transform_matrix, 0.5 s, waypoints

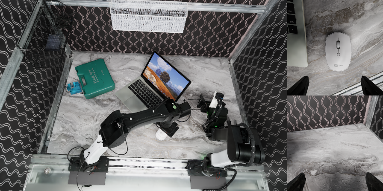R 369 -338 100, 96 -8 -25, -10 -99 -9, 93. L 183 -71 90, 0 2 -100, -63 -77 -1, 81. Camera -110 44 989, 47 -1 -88, 3 -100 2
right matrix: 0.244 -0.101 0.965 0.369 -0.109 -0.991 -0.076 -0.338 0.964 -0.087 -0.253 0.100; gripper: 0.093
left matrix: 0.774 -0.633 -0.004 0.183 -0.633 -0.774 0.017 -0.071 -0.014 -0.010 -1.000 0.090; gripper: 0.081

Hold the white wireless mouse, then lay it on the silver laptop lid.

left matrix: 0.772 -0.635 -0.005 0.193 -0.635 -0.772 0.013 -0.089 -0.012 -0.007 -1.000 0.035
